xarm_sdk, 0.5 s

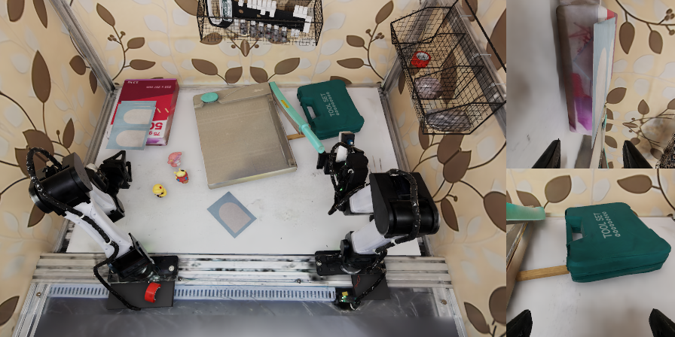R 348 -299 98, 95 3 -30, 1 -100 -4, 93. L 355 405 71, 96 -9 -25, 25 -1 97, 46. Camera -185 -30 919, 50 0 -87, -3 -100 -2
right.set_servo_cartesian([347.9, -299.1, 97.9, -171.9, -72.6, -6.8])
right.set_gripper_position(850)
left.set_servo_cartesian([355.3, 404.8, 71.5, 104.4, 0.8, 84.6])
left.set_gripper_position(424)

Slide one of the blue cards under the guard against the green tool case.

right.set_servo_cartesian([347.9, -299.0, 98.0, -171.9, -72.6, -6.9])
left.set_servo_cartesian([360.6, 408.8, 75.6, 103.2, 0.3, 85.0])
